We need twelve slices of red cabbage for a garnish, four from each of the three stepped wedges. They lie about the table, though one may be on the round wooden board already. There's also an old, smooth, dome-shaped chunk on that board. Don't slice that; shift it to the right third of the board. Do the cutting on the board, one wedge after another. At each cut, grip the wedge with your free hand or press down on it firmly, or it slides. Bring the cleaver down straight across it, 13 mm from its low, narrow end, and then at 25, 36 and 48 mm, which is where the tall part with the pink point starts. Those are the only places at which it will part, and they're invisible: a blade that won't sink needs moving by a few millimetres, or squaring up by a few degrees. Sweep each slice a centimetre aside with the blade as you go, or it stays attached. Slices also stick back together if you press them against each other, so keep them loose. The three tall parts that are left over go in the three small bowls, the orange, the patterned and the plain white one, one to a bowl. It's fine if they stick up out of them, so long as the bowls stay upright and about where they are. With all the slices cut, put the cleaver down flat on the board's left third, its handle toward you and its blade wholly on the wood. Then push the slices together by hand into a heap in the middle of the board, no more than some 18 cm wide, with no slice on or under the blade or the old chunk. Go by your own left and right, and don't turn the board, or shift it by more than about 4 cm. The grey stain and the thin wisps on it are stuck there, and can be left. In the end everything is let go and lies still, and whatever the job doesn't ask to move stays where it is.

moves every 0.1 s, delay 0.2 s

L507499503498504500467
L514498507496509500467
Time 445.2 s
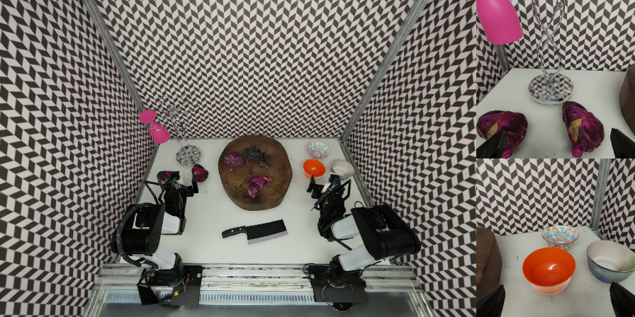C551 R592686370520510597598502479095 L434686375491513599600501509095

L525494512493516500483
L533489518491521500500
L538489520489524501500
L541495518486526502500
L542502515484527503500
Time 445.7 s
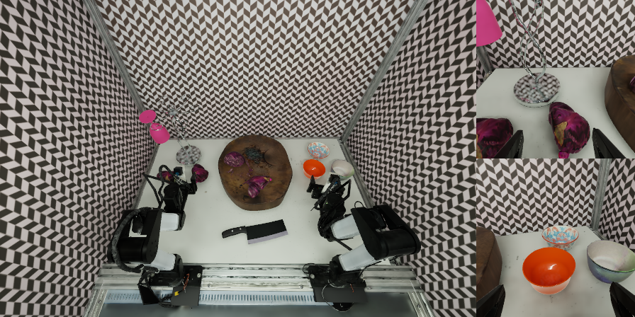C551 R592686370520510597598502479095 L440684379504518598600500495062

L543503513484528504500
L544501512485528505500
L544502512485528505500
L544505511485528506500
L542506509484528507500
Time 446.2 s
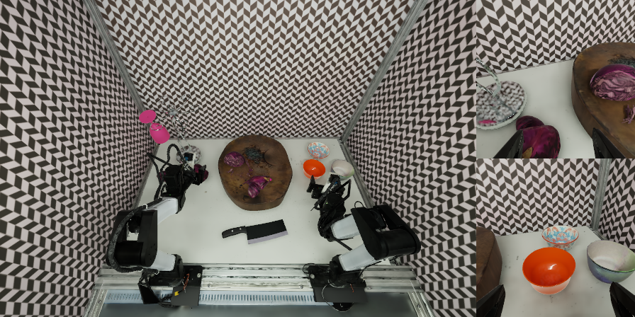C551 R592686370520510597598502479095 L453679387532532589594501466062

L530507503488521506500
L527505501490519505500
L525506500490518505500
L526503504491518505500
L521500503494514504500
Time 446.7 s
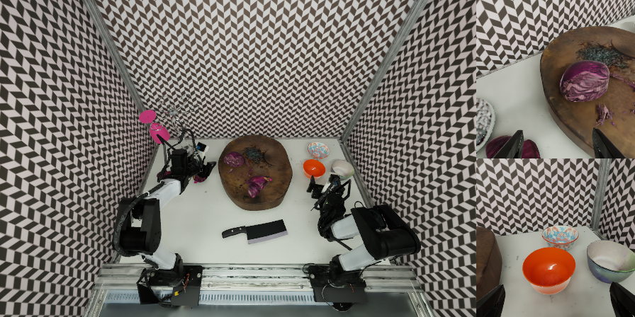C551 R592686370520510597598502479095 L465679392551545573582500443062

L517501499495512503500
L515502499495511503500
L515500501496511503500
L514498502497510503500
L514498501497510502500
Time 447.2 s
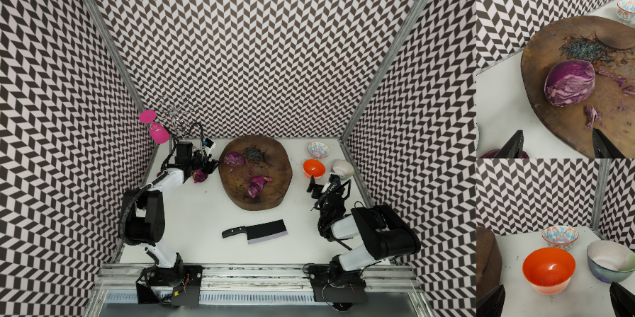C551 R592686370520510597598502479095 L471679394558553562573499432062

L513499502497509502500
L513499502497509502500
L511499500498508501500
L509499499498506500500
L506499498499504500500
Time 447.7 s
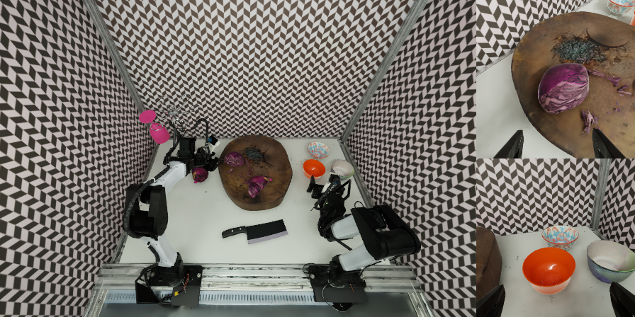C551 R592686370520510597598502479095 L475678396561556555567499426062

L505498499499504500500
L505497500500503500500
L505497501500503499500
L505498501
L503499500
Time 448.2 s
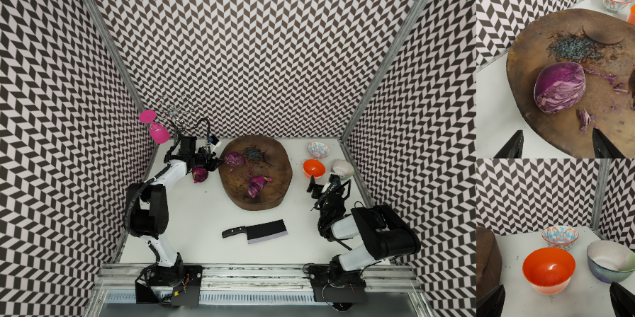C551 R592686370520510597598502479095 L475678395562557553565499424062

hold
hold
hold
hold
hold
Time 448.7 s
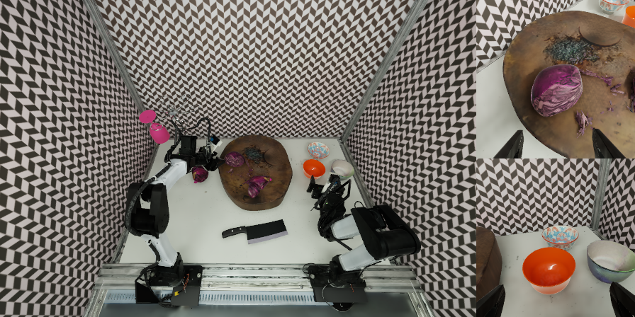C551 R592686370520510597598502479095 L476678395564557552564498423062

L501508502
L502516504
L504529506501501500500
L505539507
L506545506500502500500
L508544507
L514529509
L521516511
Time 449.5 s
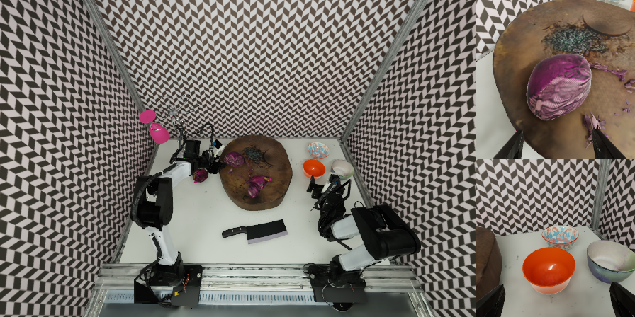C551 R592686370520510597598502479095 L478690398565558550563497422062

L525505512
L525499516503498500500
L529497518502497500500
L534497518501497500500
L538499518501497500500
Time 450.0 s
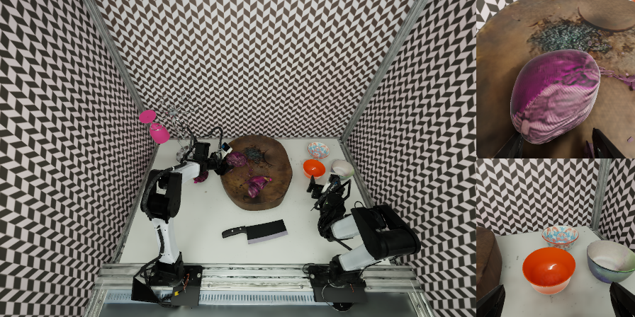C551 R592686370520510597598502479095 L487696401566558548560498420062

L540500517500496500500
L527502512499496500500
L526503513499495500500
L527504514498495500500
L522505513498495501500
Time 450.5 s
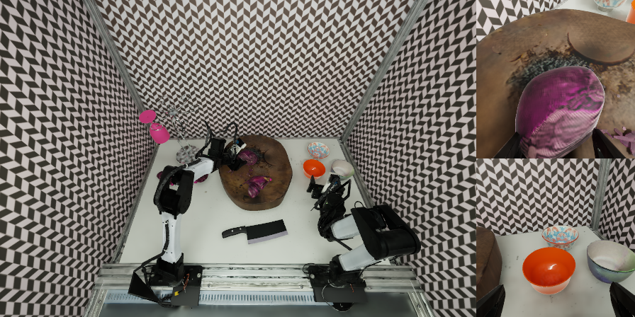C551 R592686370520510597598502479095 L503694407567556548558500419062

L527506512498495501500
L529508511497495501500
L523508510497495501500
L527509510497496501500
L529509511496496501500
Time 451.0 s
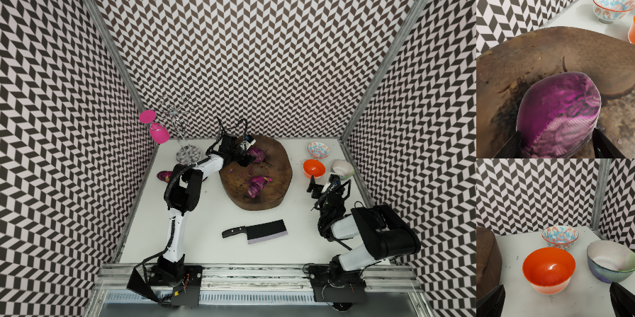C551 R592686370520510597598502479095 L515692412567555549559501419062

L523510510496496501500
L526511509496496502500
L529512509496495502500
L523512509496495502500
L527513508496496502500
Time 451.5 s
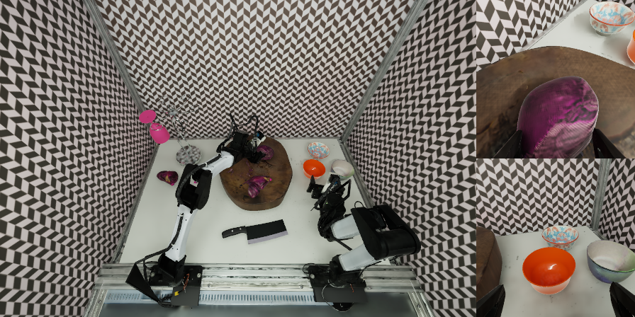C551 R592686370520510597598502479095 L528691416568555550559501419062

L529513509495496502500
L523514508495496502500
L511516502495496503500
L499517498494496503500
L489514494495496503500
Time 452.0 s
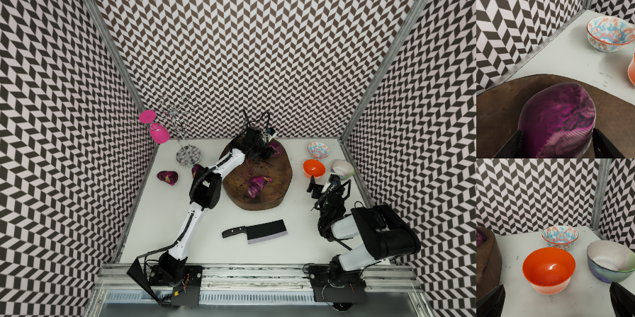C551 R592686370520510597598502479095 L540690421568553551559501419062

L483511489495496502500
L478500484495497502500
L475485482495497502500
L482459488
L488438493502498498500
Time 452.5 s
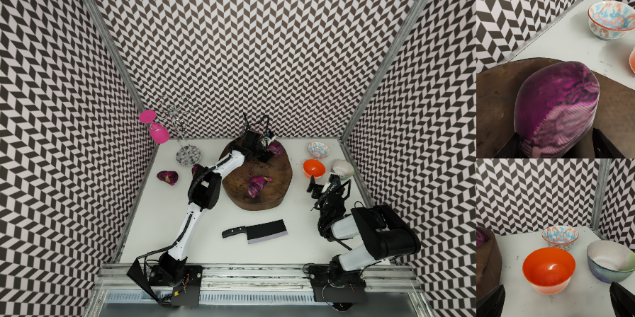C551 R592686370520510597598502479095 L537695417565559548560499420062

L490444498503498497500
L492457501503498497500
L492474501502497498500
L492483501501497499500
L492483502502497499500
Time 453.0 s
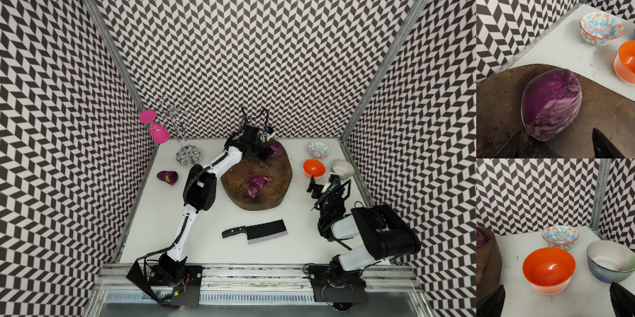C551 R592686370520510597598502479095 L536684414566559547559499420062

L492482503502497499500
L493482503502497499500
L494484503502497499500
L496490502
L498498501
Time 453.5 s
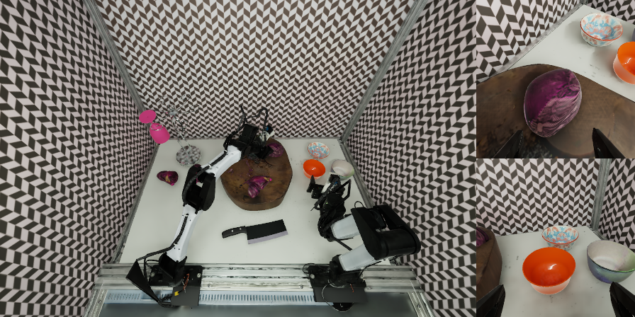C551 R592686370520510597598502479095 L535682414565558548560499420062

L500504500
L500507500
L501507500
L501507500
L501506500
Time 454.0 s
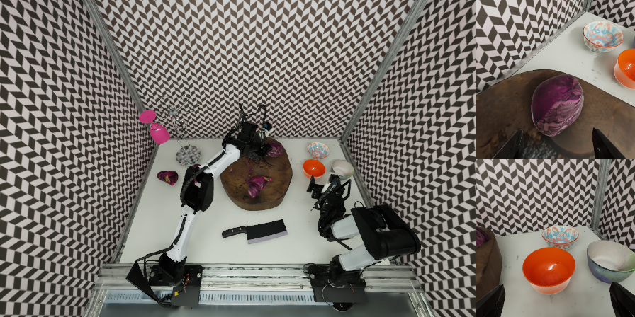C551 R592686370520510597598502479095 L534678415565557550562500421062

L501506500
L501506500
L501505500
L501504500
L501504500
L501504500
L501503500
L501503500
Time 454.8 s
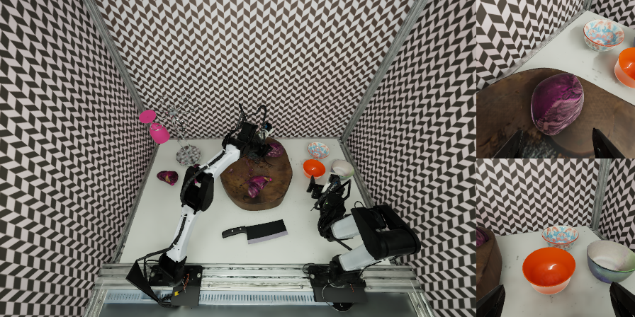C551 R592686370520510597598502479095 L533679414564558550562499421062

L501502500
L501503500
L501503500
L501503500
L497500489499500500532
L493498477499500501532
L488492464498500502517
L487468460
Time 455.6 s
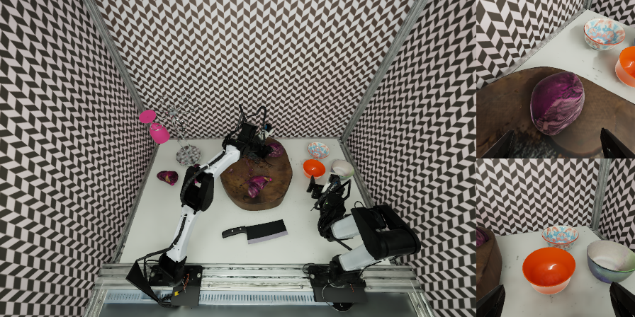C551 R592686370520510597598502479095 L533683413564559549562499421085

L491449465506499497500
L491447466507498497500
L489457465504497499500
L487472464501497501500
L485480462500497502500
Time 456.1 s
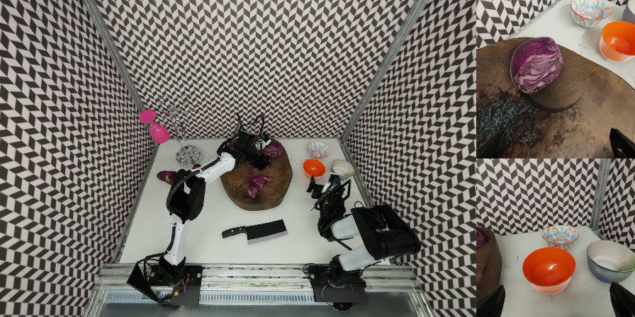C551 R592686370520510597598502479095 L527681397562564546562498421093

L483483460499497503500
L483483461499496503500
L483485462499496503500
L483489465499496503500
L483495469498496503500
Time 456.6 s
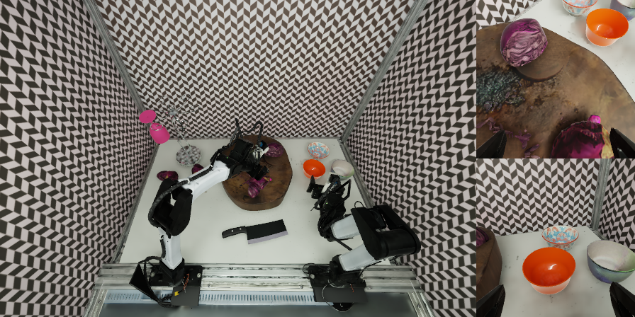C551 R592686370520510597598502479095 L523678382558567546563499422093

L484497475498496503500
L488495482498497502500
L490494485499498502500
L491493486
L490494485499498501500
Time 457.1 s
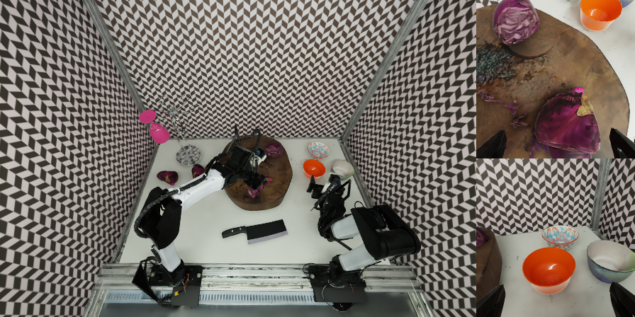C551 R592686370520510597598502479095 L518679372555570546565499424093

L491494486
L492493488
L492493488500498501500
L493493488
L494491490
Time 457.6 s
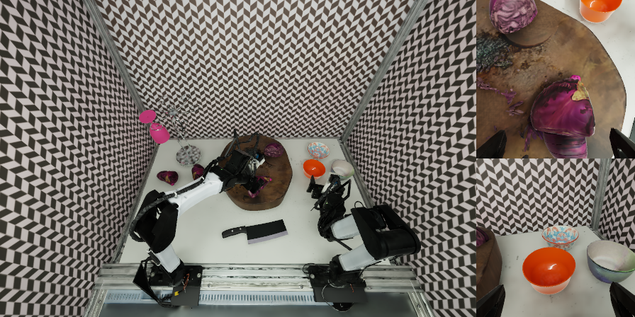C551 R592686370520510597598502479095 L516680368553572545565499424093

L495491493
L496490496
L496490497
L496490497
L497490496
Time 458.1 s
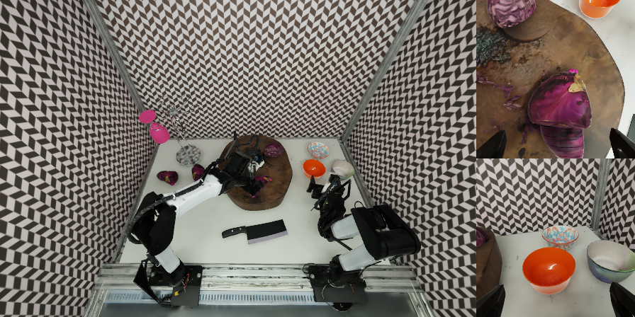C551 R592686370520510597598502479095 L516681367552572545566499425093

L497491496
L498495497
L498500498
L499503499
L499503499
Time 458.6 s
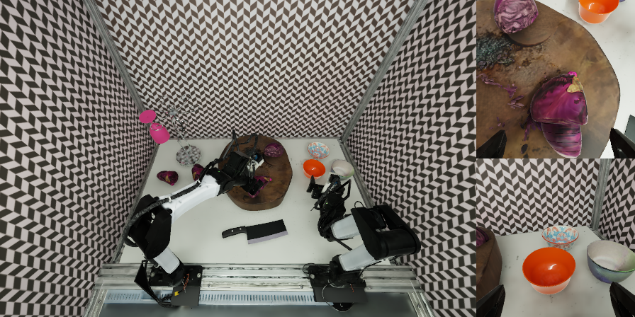C551 R592686370520510597598502479095 L515678366553571547566500425093

hold
hold
hold
hold
hold
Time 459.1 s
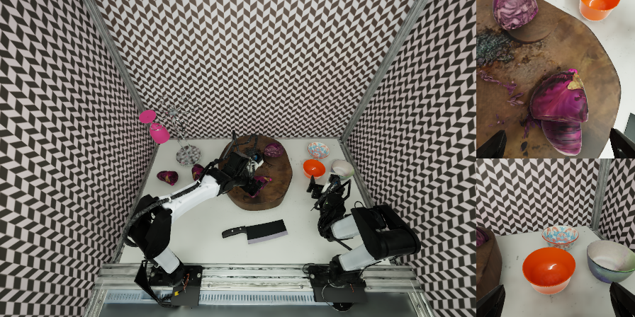C551 R592686370520510597598502479095 L515678366552572546567499425093

L503505505
L506510508
L510522513
L513531516
L512528514
L511524512
L511518512
L511517513
L510519511
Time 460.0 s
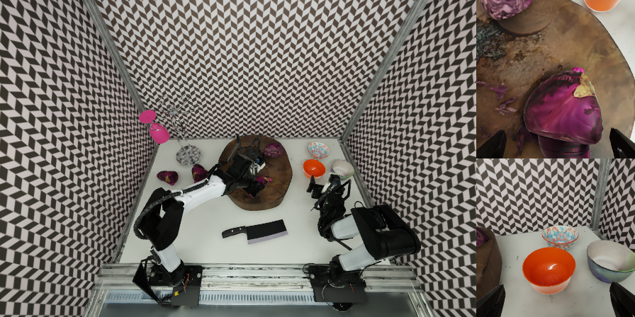C551 R592686370520510597598502479095 L517687369551573545566499425093

L508517508
L507514507
L507512507
L507513507
L507515507
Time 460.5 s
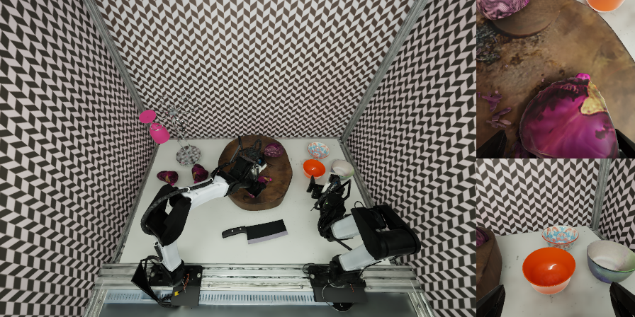C551 R592686370520510597598502479095 L519691371552572546566499425093

L507515506
L506512505
L505509504
L504507504
L503507504
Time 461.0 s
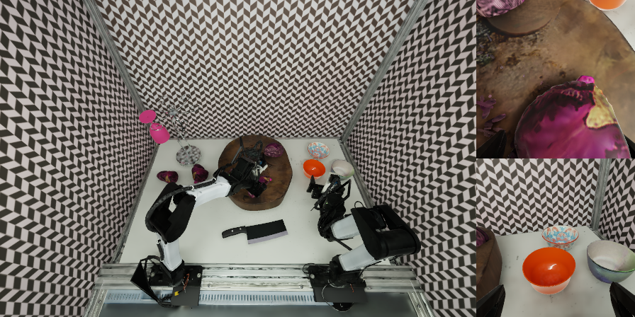C551 R592686370520510597598502479095 L521694372552572546566499425093

L502507503
L502504502
hold
L501498501
hold
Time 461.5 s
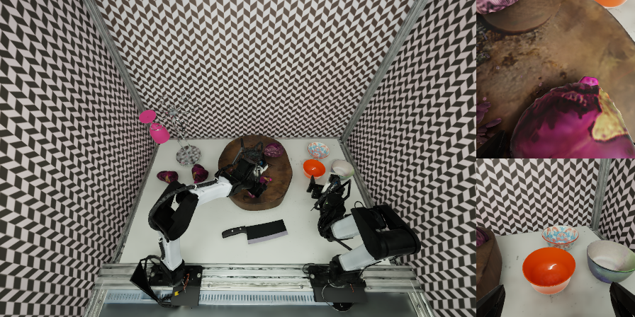C551 R592686370520510597598502479095 L521696373552572546566499425093

hold
hold
L500499500500501500482
L500499500500501500482
L500499500500501500490
L500499501500500500492
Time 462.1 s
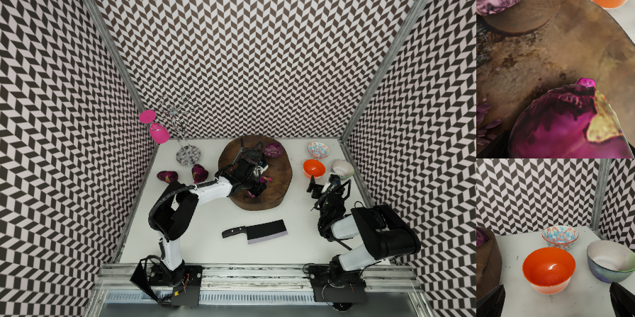C551 R592686370520510597598502479095 L522696373552572546566499425085

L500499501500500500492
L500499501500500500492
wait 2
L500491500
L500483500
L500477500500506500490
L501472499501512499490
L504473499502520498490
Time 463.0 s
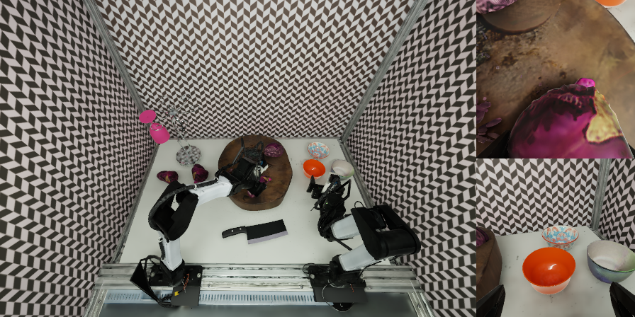C551 R592686370520510597598502479095 L521696372551573545566499425084

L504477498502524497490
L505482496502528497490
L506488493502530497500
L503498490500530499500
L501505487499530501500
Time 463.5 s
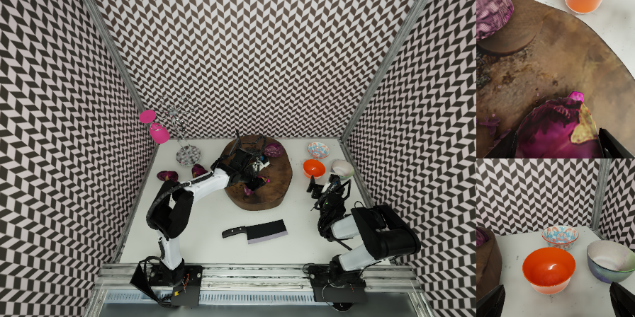C551 R592686370520510597598502479095 L522689374561572534549500413073

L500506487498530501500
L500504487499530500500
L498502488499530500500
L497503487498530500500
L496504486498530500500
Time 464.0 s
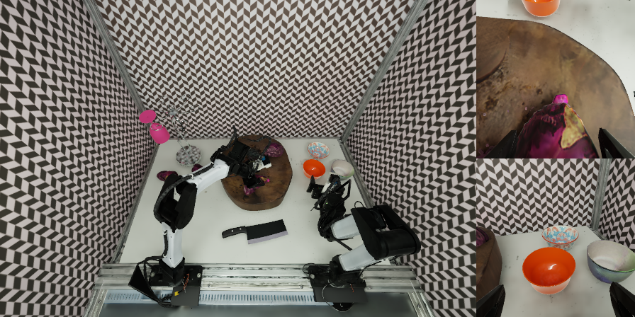C551 R592686370520510597598502479095 L524688373569571512517500401073

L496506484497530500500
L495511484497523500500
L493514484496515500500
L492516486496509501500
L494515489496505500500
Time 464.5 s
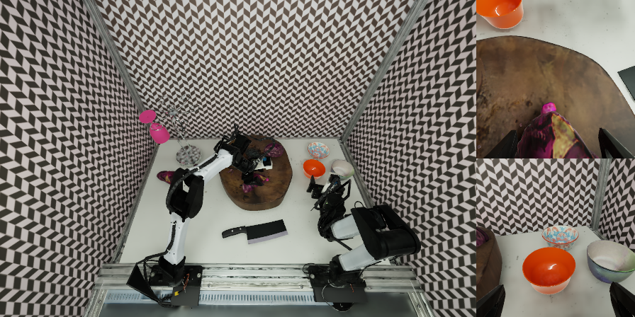C551 R592686370520510597598502479095 L525689372570571491486502401073

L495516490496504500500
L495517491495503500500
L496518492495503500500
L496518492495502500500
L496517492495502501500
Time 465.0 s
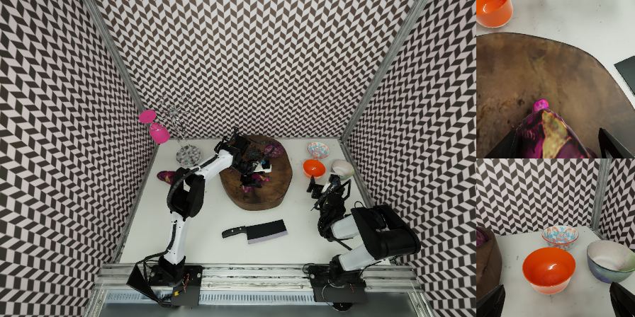C551 R592686370520510597598502479095 L524691371569571489481503402073

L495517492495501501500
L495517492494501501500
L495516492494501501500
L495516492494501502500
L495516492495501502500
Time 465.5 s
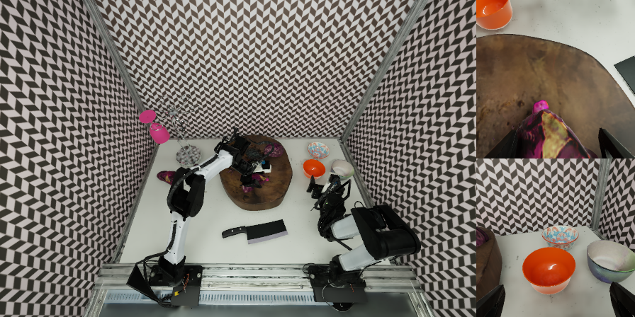C551 R592686370520510597598502479095 L524691371570570488480503402073

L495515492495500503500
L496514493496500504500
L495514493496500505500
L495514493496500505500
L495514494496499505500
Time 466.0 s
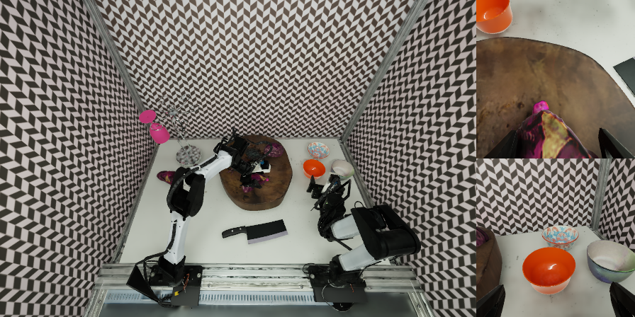C551 R592686370520510597598502479095 L524691371572568487479504402073

R494499501499495500500 L495504493496499505521
R489499501498491500500 L495495494496499505521
R480498502496484500500 L495478494496499504511
R475496502495480500500 L497458496497500502500
R479498502495483500500 L499459497
R476499504494481500500 L497458499500493499500
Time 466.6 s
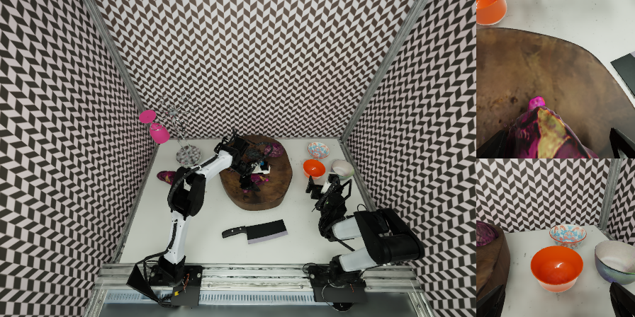C551 R589685370512512599599502488095 L523692370569571485479499402093

R473500505493478499500 L493462499500485498500
R469498505494475499500 L489462501501478497500
R466496504494472498500 L490452507505474494500
R464497503494471498500 L490451512507472493500
R463496502494471497500 L490456516508470492500
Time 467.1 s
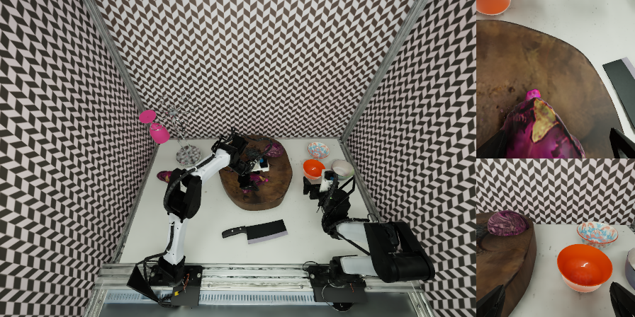C551 R581685371488518598599503512095 L520688368567573488491492401093

R462495501495471497500 L488461519508469492500
R463495501495471496500 L486462521509469492500
R465495500495471496500 L482461523510469491500
R465497500495471495500 L479461524511469491500
R465501499494471495500 L474463525512469491500
